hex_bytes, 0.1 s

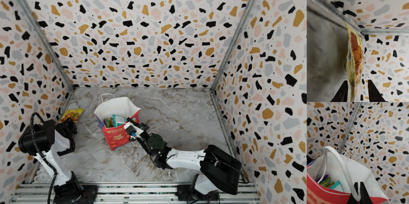R -108 600 385, -64 -19 74, 74 -43 52, 4. L -534 836 529, -33 28 90, -9 -96 26, 31. Camera 888, 1 77 64, 100 -1 0

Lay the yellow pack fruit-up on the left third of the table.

800800800800800800FA48017CE773813800801A73
